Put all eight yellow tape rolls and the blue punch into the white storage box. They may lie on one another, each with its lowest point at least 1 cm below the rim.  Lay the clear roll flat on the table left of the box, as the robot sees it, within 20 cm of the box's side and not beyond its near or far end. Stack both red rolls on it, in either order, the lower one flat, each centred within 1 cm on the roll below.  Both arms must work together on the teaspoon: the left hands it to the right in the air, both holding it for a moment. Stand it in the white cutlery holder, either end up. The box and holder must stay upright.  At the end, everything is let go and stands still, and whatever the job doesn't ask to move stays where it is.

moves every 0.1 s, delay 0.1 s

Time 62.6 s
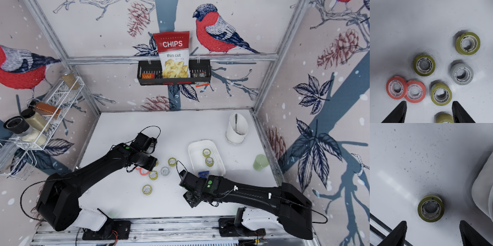C550 R503709312480594528577497564065 L443699348515594532591500458055

R502505498 L423500477495495500500
R503505498 L426500478496497499500
R504505498 L427501479496498499500
R504505498 L428502479497499499500
R503505498 L433502480497500498500
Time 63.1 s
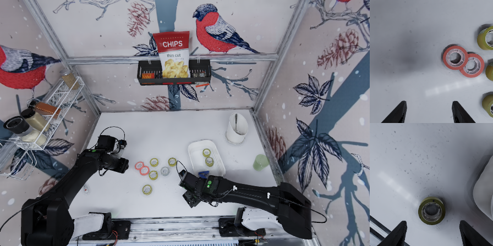C550 R503709312480594528577497564065 L408699344507595530597501474055

R502503499 L438501482498501498500
R501502499 L451501485499502497500
L461500489499503497500
L476496495501503497500
L485492499502502497500
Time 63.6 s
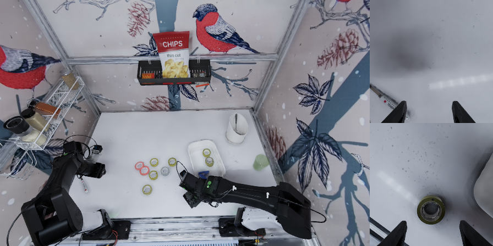C550 R504710312481594528578497563065 L383702338504596527598501482055

L497492501502502497500
L502492501502502496500
L505493501502502496500
L506493501502501496500
L506493501502501496500
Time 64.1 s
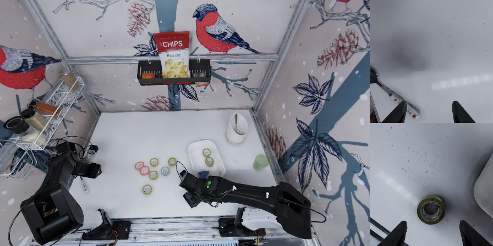C550 R504710312481594528578497563065 L380702338504596528598502480055

L506493501502501496500
L505494500502500497500
L504496500
L503497499
L501497500
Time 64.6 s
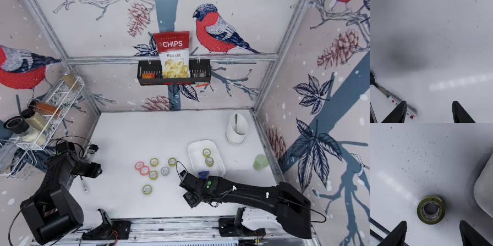C550 R504710312481594528578497563065 L382701338508596528598498480055

L500497500
L499498500
hold
hold
hold
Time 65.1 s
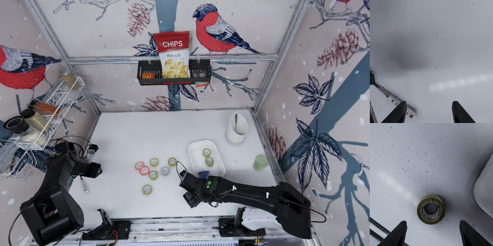C550 R504710312481594528578497563065 L382700338507595529598499480055

hold
R495507501501500502500
R490513502502500504500
R491522503502500503500
R491524505502500503500
R494519505502501502500
R496513505501501501500
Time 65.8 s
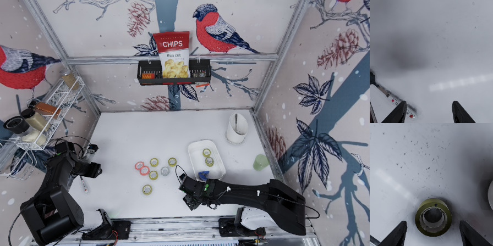C550 R504719311482595527577497564065 L382700338507595529598499480055

R496504505
R496500505
R498499504
R499499503
R499499503
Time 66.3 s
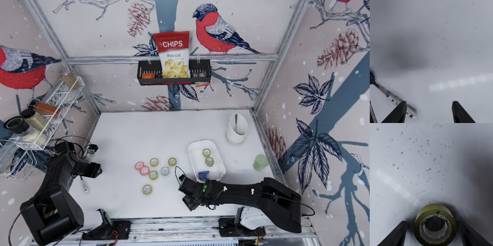C550 R503720311481594527577497564065 L382700338507595529598499480055

R499499502
R499499502
hold
hold
hold
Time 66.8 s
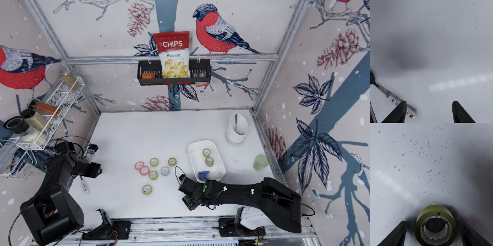C550 R502720312481594527577497564065 L382700338507595529598499480055

hold
R501500501501500500467
R501500501501500500467
R501500501500500500482
R501500501500500500487
R501500500500500500487
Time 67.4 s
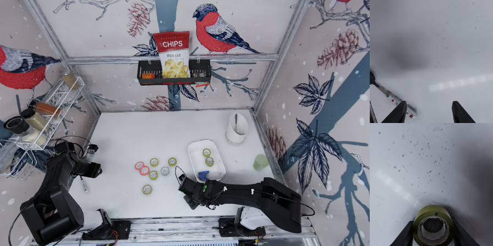C550 R502720312480594528577497564046 L382700338507595529598499480055

R501500500500500500487
R509493495498499496490
R517487489496497493490
R518463488495490493490
R513439490496482496490
R503428512498475502490
R500432529499469505490
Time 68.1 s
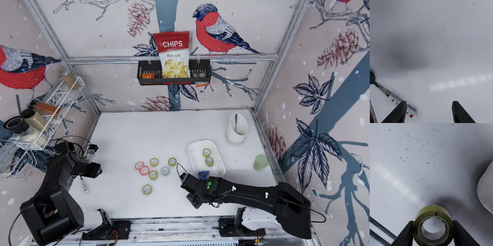C550 R505705312479594526570497571046 L382700338507595529598499480055

R505461552499466502490
R504482564500462502490
R503500571499461501490
R501504573500460502490
R497508575502463504490
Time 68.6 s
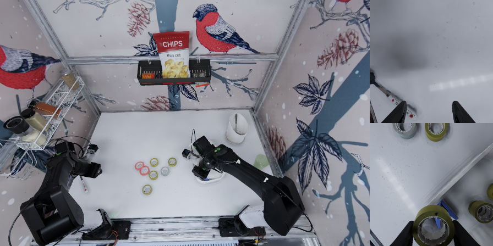C550 R511698342474595517549498587046 L382700338507595529598499480055

R496514576503466505490
R495528561503472504490
R494538548503478504490
R493539523501484504490
R492535512501490505490
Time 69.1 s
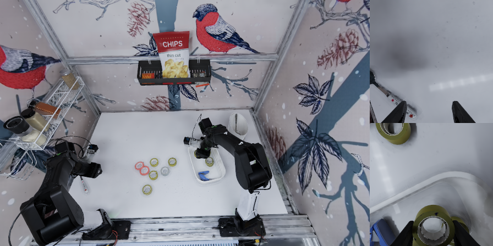C550 R514712366471595510524497597046 L382700338507595529598499480055

R491523504500493505490
R494519497497496504490
R494512495496497504490
R495508495496498504490
R495504495497498504490
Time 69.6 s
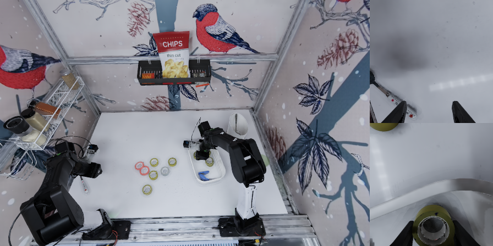C550 R514718367470595510520496598046 L382700338507595529598499480055

R495504495497498504490
R495504494496498504490
R495503494496498504490
R495503495496499503490
R497502496497499502490
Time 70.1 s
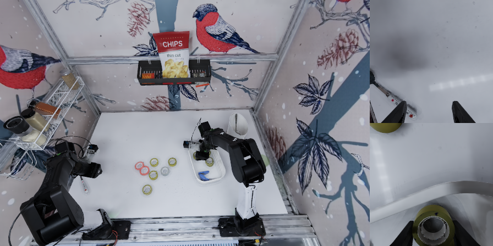C550 R513719367467594509519497598046 L382700338507595529598499480055

R498501497
R499499498
hold
hold
hold
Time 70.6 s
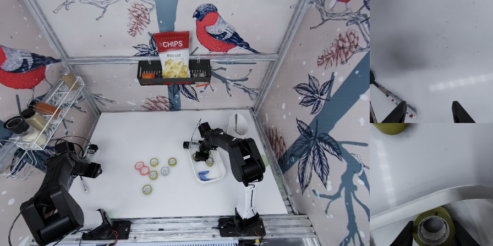C550 R512719366466594507518500598046 L382700338507595529598499480055

hold
R500499501
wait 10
R500498501501500500523
R500498501501500500523
R503491495498500498517
R505484489495500497500
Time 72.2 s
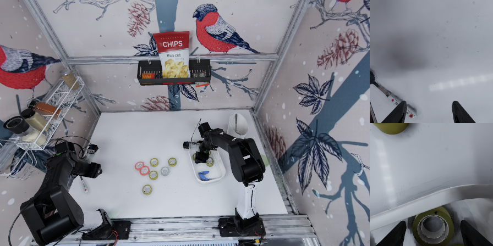C550 R512719365466594506518500598068 L382700338507595529598499480055

R504461488494501495500
R503440488495502494500
R490431491500503495500
R478433490502504496500
R458464478501505495500
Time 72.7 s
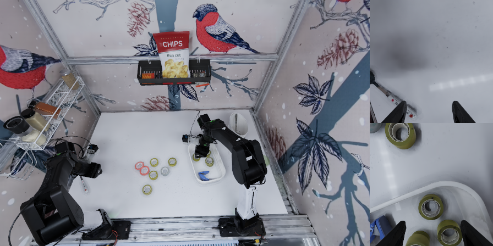C550 R510700366469595508519498598068 L382700338507595529598499480055

R446492472499506494500
R438513464497506492500
R434519463497506491500
R432523467497507491500
R432525468497507491500
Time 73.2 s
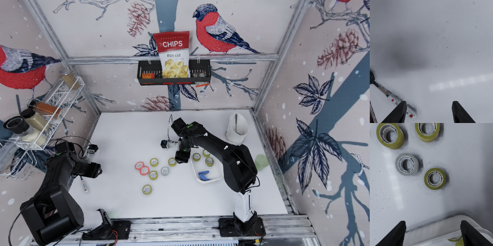C550 R482700352477597506516498599068 L382700338507595529598499480055

R435523470498507492500
R438521471499506493500
R449521477499505495500
R458521482500504497500
R478521490499504497500
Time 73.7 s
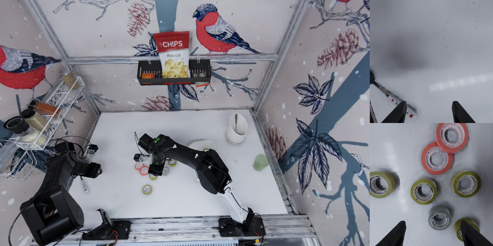C550 R455707339481598505515498599068 L382700338507595529598499480055

R490520495499503497500
R499515500500503497500
R500510502501503498500
R500507503
R500507503
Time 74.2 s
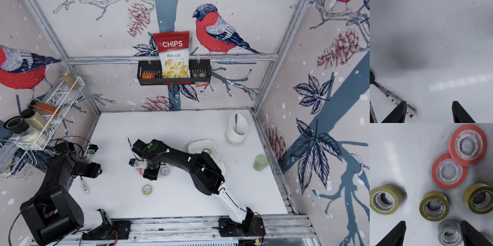C550 R453710337483598505516498599068 L382700338507595529598499480055

R500507503
R500507502
R500507502
R500506501
R500504500
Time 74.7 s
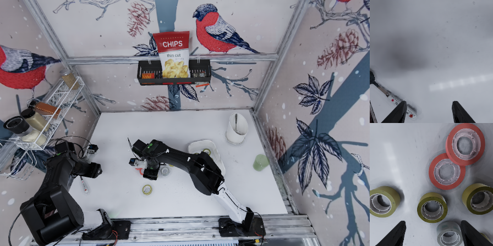C550 R453712338484599506518497598068 L382700338507595529598499480055

hold
hold
hold
R498506501500500501500
R495512501500500502500
R495520500
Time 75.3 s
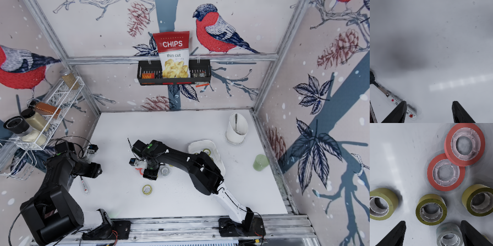C550 R452713339483598507519497598068 L382700338507595529598499480055

R497525499
R499522498499499499500
R500516497
R500508498
R500503498
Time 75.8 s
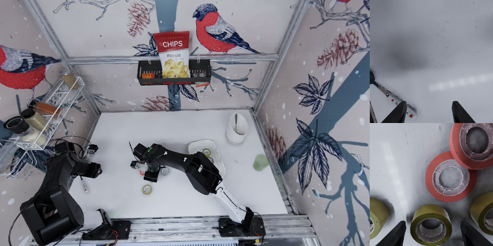C550 R452720339484599506519497598068 L382700338507595529598499480055

hold
hold
hold
hold
hold
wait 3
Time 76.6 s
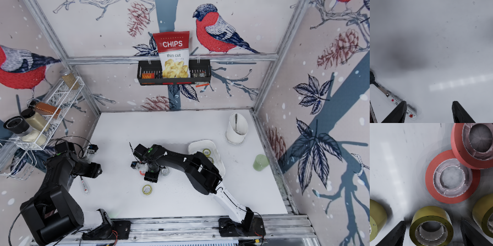C550 R453721338484599506519497598068 L382700338507595529598499480055

hold
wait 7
R500499499500500500466
R500499500500500500466
R500499500500500500481
R500498500500500500487
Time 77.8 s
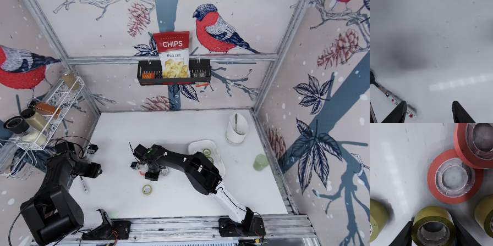C550 R453721338484599506518497598048 L382700338507595529598499480055

R500499501500500500487
R500499501500500500487
R504491498499500498490
R509484496498499497490
R518464500498499497490
R524446506499498499490
R539435518501498502490
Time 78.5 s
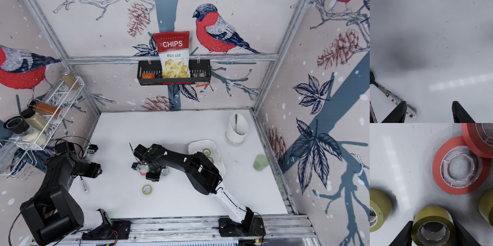C550 R456717336489599502516500599048 L382700338507595529598499480055

R551433529502498505490
R567446536501498503490
R575464535
R577478531498497498490
R576482527498496498490
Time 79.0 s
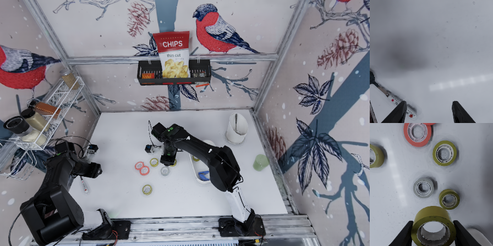C550 R480696351484599505518498598048 L382700338507595529598499480055

R572483530500495500490
R569483534503496502490
R559502534504497503490
R551522532504498503490
R532541522503498502490
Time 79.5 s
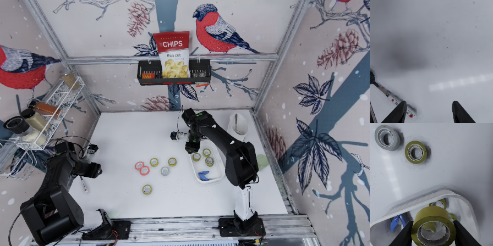C550 R505693364483598506519497598048 L382700338507595529598499480055

R517549516503498502490
R505545509503498502490
R499540505502499502490
R499530504500500501490
R500524502498500500490
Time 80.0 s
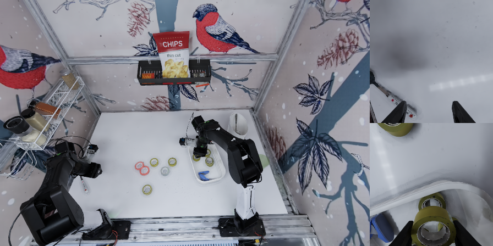C550 R513710366483598506518497598048 L382700338507595529598499480055

R501517501
R502514499
R502511499
R501510499
R501510499
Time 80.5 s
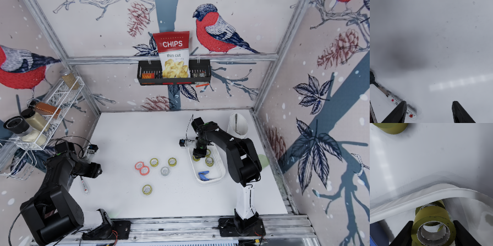C550 R513712366483598506518497598048 L382700338507595529598499480055

R502510499
R502509499
R501505499
R501502499
hold
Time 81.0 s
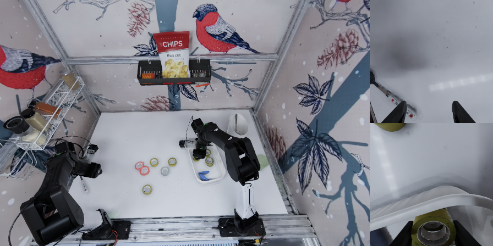C550 R513714366483599504517499598048 L382700338507595529598499480055

hold
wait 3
R501499500500501500514
R500499500500500500513
R503492495498501499511
R506485489495502497500
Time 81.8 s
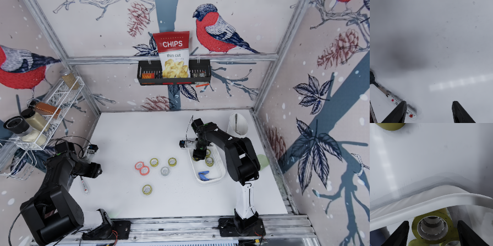C550 R513714366483599504518499598060 L382700338507595529598499480055

R504463488494508494500
R501441490495513492500
R482436494499518492500
R467445491500521490500
R447476482498522489500
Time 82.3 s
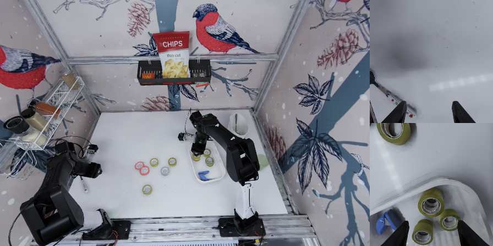C550 R508697366487599505530499595060 L382700338507595529598499480055

R436503481497524488500
R438528481496523488500
R442535485497521490500
R457531492500516493500
R467525498503511497500
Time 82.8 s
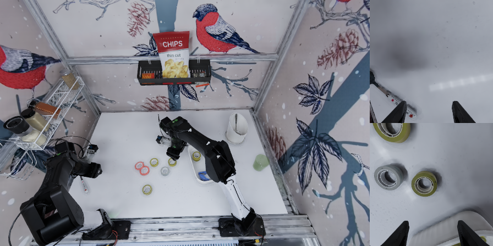C550 R482704359498600501544500590060 L382700338507595529598499480056

R484517500503507497500
R493513502503504498500
R498507504503503498500
R499504504503502498500
R500503503502502498500
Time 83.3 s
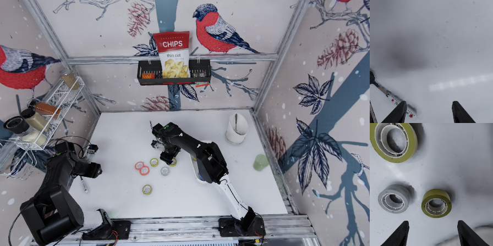C550 R477710357500600500549500587060 L382700338507595529598499480056

R501503503502502498500
R500503502502502498500
R500502502502502498500
R501502502
R501502502
hold
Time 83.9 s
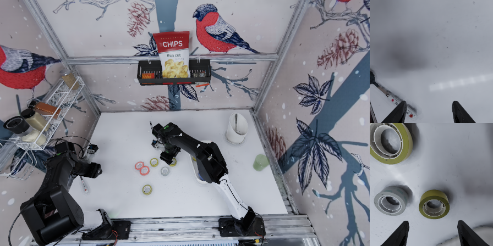C550 R477711357502600501551498586060 L382700338507595529598499480056

hold
hold
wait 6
R497506503501499501500
R495514506502499502500
R496523504
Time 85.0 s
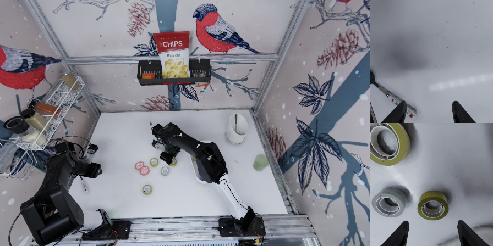C550 R477711358501600502551497586060 L382700338507595529598499480056

R500530500
R503527497499499499500
R503520497499499499500
R501511499
R501507498
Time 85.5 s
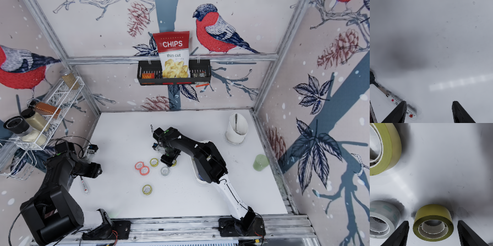C550 R477719358501600503551497586060 L382700338507595529598499480056

R502505498
R503505497
R503505497
R503505497
R503504497
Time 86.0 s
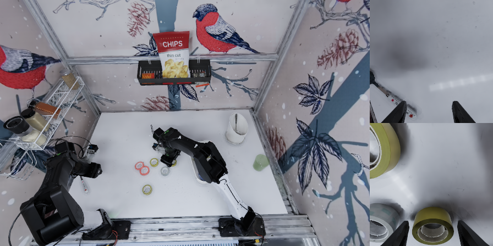C550 R476720358501600503551497586060 L382700338507595529598499480056

R502503498
R502502499
R500500500
hold
hold
R500500500500500500474
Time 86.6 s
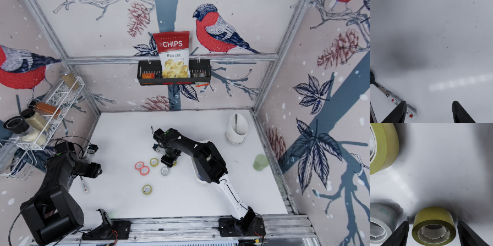C550 R477721358502600502551497586060 L382700338507595529598499480056

R500500500500500500474
R500500500500500500485
R500500500500500500487
R500500500500500500487
R500500500500500500487
R504492496498500498490
R508484492496500496490
R512463494496497496490
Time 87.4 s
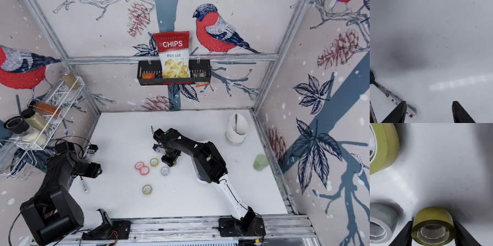C550 R478720357503600501550498586048 L382700338507595529598499480056

R515443497497495498490
R528434506500493500490
R542433512501491501490
R562442519502491502490
R571447525505490504490
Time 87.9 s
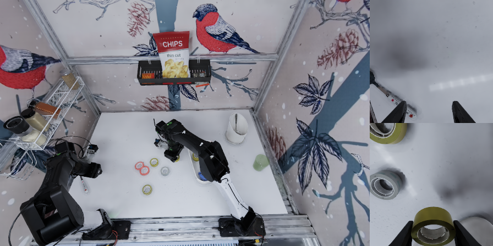C550 R485706359504600499544499590048 L382700338507595529598499480056

R576459525506489505490
R576472524506488504490
R567493526507489504490
R560509527508490503490
R541523520507492503490
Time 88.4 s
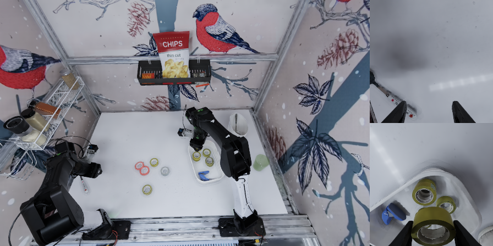C550 R519700370502600500539499592048 L382700338507595529598499480056

R524530515507494503490
R508526510507496503490
R499521506506497503490
R497510505505498503490
R498505503504499502490
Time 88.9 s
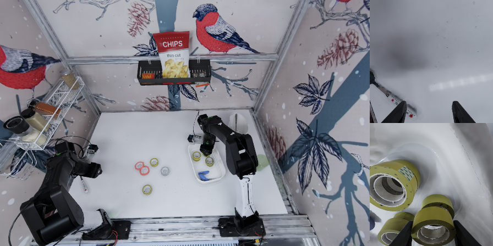C550 R528714371502600499535500594048 L382700338507595529598499480056

R498499502503500502490
R498497500
R499497500
R498497500
R498497500
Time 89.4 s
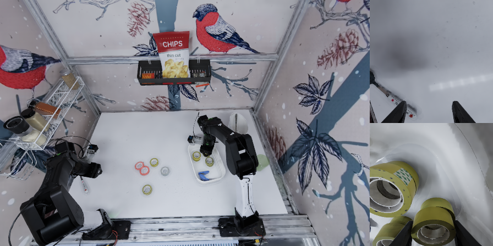C550 R528715371502600501535499594048 L382700338507595529598499480056

R498497500
R499497500
R499497500
R498497500
R498497500
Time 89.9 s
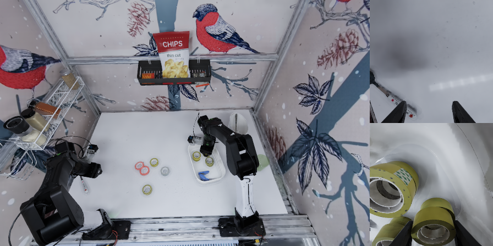C550 R528716371501600502535498594048 L382700338507595529598499480056

R499497500
R499497500
R499497500
R499498500
R499497500
R500498501
R500498501
R501498501
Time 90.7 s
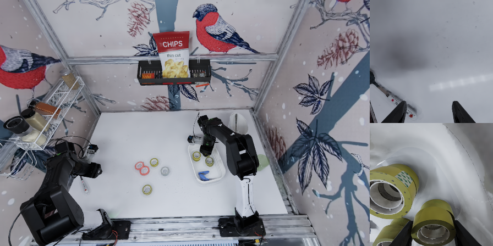C550 R527715371500600502535498594048 L382700338507595529598499480056

R500498501
R501498501
R500498501
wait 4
R501498500500500499514
R501498501500500500508
R502490496498500499506
R503482490496500499500
R494463489496499501500
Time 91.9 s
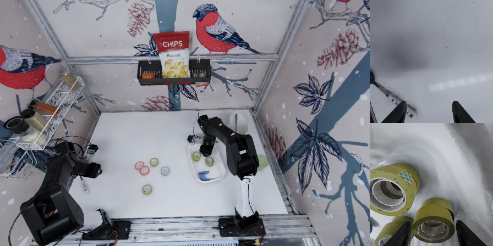C550 R527713371500600501535499594056 L382700338507595529598499480056

R486447489497499504500
R460449492501499508500
R437459489503498512500
R418484483502496513500
R411503482501496514500
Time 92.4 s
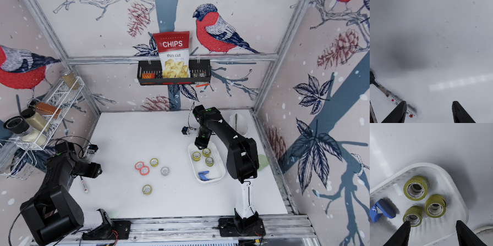C550 R511694370491599508530495595056 L382700338507595529598499480056

R411514484501497514500
R412519488501498515500
R412524491500498514500
R411528491500498513500
R414530491500498511500
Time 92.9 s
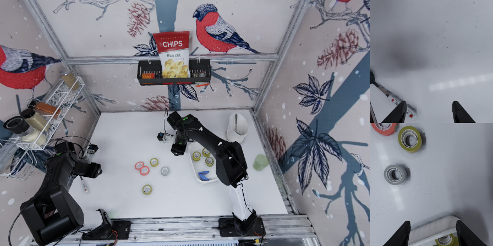C550 R478696361475596509522497598056 L382700338507595529598499480056

R418532491500499510500
R433535494500500507500
R447538498499500505500
R469537500
R482535501498501501500
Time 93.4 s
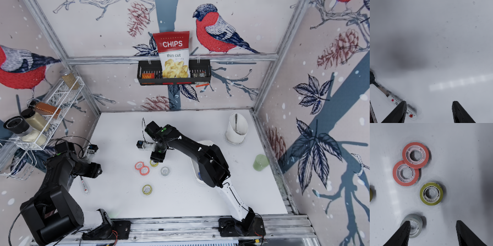C550 R454704357467594509517497598056 L382700338507595529598499480056

R491527502
R494525501
R496525500497501499500
R497526499497501498500
R497526499497501498500
